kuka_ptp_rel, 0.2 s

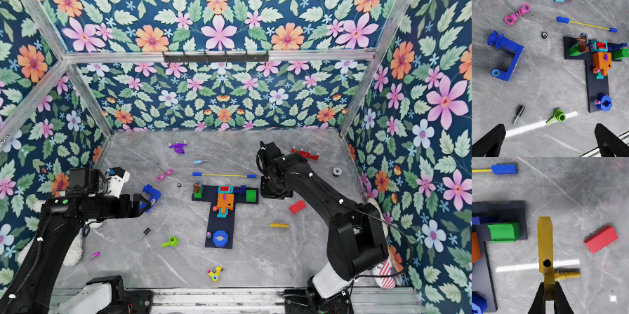R joints 23 91 73 -59 6 28, 312 -189 129, 23 -1 -97, -8 -100 -1, 9. L joints 6 59 53 -56 26 2, 246 258 180, 45 -38 -81, -13 -92 36, 91. Camera -119 -67 883, 62 1 -78, 0 -100 -1

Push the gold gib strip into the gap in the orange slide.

R: PTP_REL {A1 3.72, A2 -0.10, A3 -0.73, A4 0.21, A5 0.65, A6 3.57}
R: GRIP(0.0)
L: GRIP(92.0)
